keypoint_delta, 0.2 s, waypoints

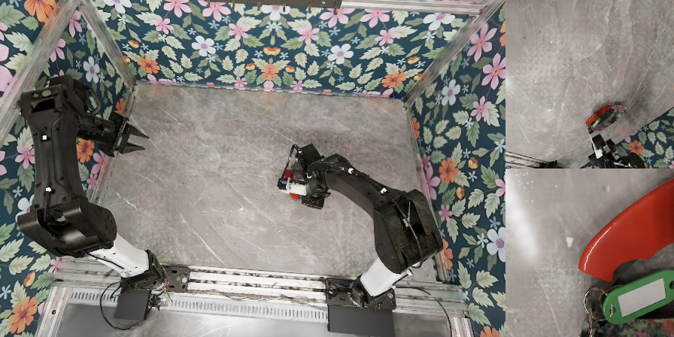R 197 851 265, 2 100 -3, 27 2 96, 1. L -298 622 355, 51 84 20, 40 -44 81, 28. Camera 884, 0 91 41, 100 0 0

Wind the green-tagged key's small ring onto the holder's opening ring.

R498497502499500510497500501 L500500500498502496502498504
